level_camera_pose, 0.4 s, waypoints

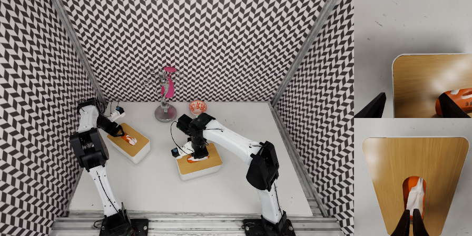R 82 758 394, 1 100 -1, -26 1 97, 7. L -336 804 567, 36 92 16, 78 -19 -60, 75. Camera 890, -1 77 63, 100 1 0
R520690348501600499474501597007 L416701392536592516578481440075

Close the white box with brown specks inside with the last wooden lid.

L416700392536592517577482439075
